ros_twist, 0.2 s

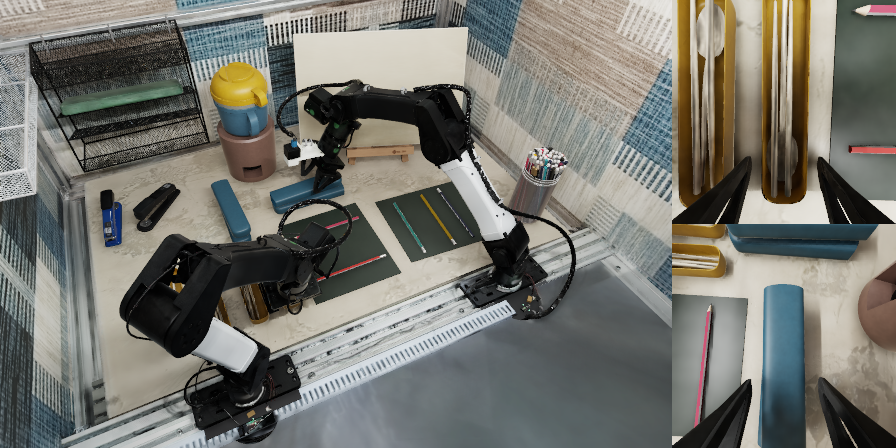R 434 -13 64, 0 51 -86, 100 5 3, 70. L 158 157 18, 39 -1 -92, 0 -100 1, 68. Camera -382 294 851, 61 -28 -74, -42 -91 0

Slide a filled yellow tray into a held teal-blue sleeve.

right_twist: {linear: {x: 0.002, y: 0.001, z: 0.004}, angular: {x: 0.00, y: 0.00, z: 0.00}}
right_gripper: {position: 0.070}
left_twist: {linear: {x: -0.008, y: -0.001, z: 0.009}, angular: {x: -0.05, y: -0.04, z: 0.03}}
left_gripper: {position: 0.068}
